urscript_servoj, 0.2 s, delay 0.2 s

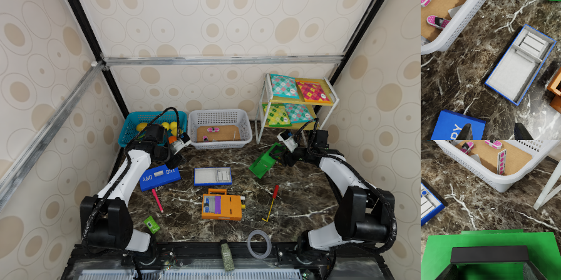R joints -7 86 61 -27 -40 -40, 384 -249 172, 54 58 -61, 72 -69 -1, 60. L joints -7 83 69 -47 28 40, 341 186 189, 37 -51 -78, -81 -59 1, 37. Camera -122 65 875, 64 0 -77, 0 -100 0
servoj([-0.1285, 1.5009, 1.0565, -0.4697, -0.6993, -0.7057]) # right
rq_move(93) # right
servoj([-0.1169, 1.4457, 1.2042, -0.8207, 0.4846, 0.7061]) # left
rq_move(155) # left

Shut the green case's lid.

servoj([-0.1021, 1.5410, 1.0724, -0.4496, -0.6292, -0.6743]) # right
rq_move(133) # right
rq_move(154) # left
